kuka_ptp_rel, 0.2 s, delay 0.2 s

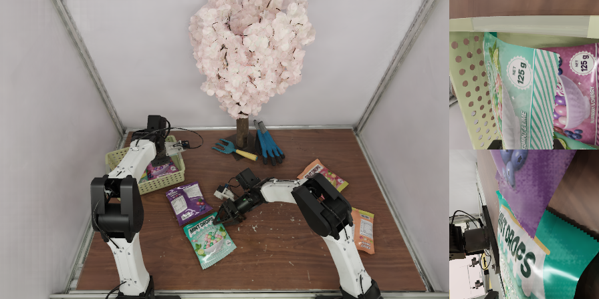R joints 38 131 81 -19 -65 22, 262 93 28, -44 81 -39, 19 -34 -92, 43. L joints -3 114 96 -42 -12 72, 500 324 123, 48 19 -86, -81 -27 -51, 34. Camera -112 52 882, 64 2 -76, 0 -100 -2

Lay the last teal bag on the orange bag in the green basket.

R: PTP_REL {A1 0.02, A2 -0.73, A3 0.46, A4 -1.37, A5 -0.14, A6 0.02}
R: GRIP(0.0)
L: PTP_REL {A1 -0.64, A2 -2.50, A3 1.85, A4 -4.29, A5 -0.46, A6 -0.80}
L: GRIP(33.7)
